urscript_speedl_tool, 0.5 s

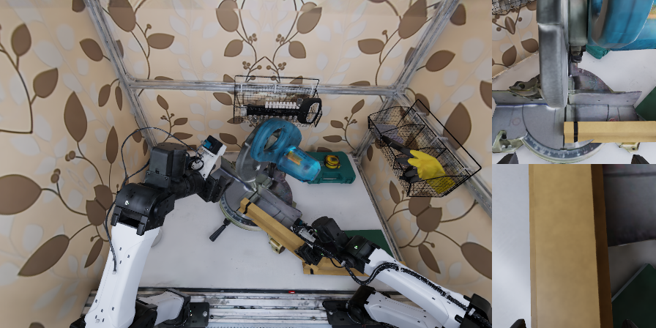R 224 801 288, -38 85 35, 69 1 73, 62. L -61 470 363, 57 52 64, 75 -1 -66, 72. Camera 909, 1 76 65, 100 -2 0

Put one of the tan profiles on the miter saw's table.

speedl(in_tool([-0.028, 0.001, -0.011, 0.01, 0.29, 0.00]), a=5) # right
rq_move(90) # right
speedl(in_tool([0.000, 0.000, 0.000, 0.00, 0.00, 0.00]), a=5) # left
rq_move(62) # left
